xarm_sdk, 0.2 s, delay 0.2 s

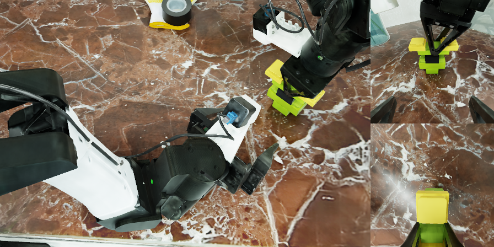R 299 -163 80, 13 16 -98, 78 -63 0, 31. L 214 -84 69, 73 -61 -31, -64 -77 0, 91. Camera -116 -4 711, 47 3 -88, 5 -100 0
right.set_servo_cartesian([299.1, -162.6, 80.5, 180.0, -12.3, 50.8])
right.set_gripper_position(280)
left.set_servo_cartesian([213.8, -84.2, 69.1, 179.5, -71.8, -39.3])
left.set_gripper_position(822)

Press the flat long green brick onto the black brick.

right.set_servo_cartesian([302.6, -162.0, 78.4, 179.6, -12.6, 51.0])
right.set_gripper_position(159)
left.set_gripper_position(826)
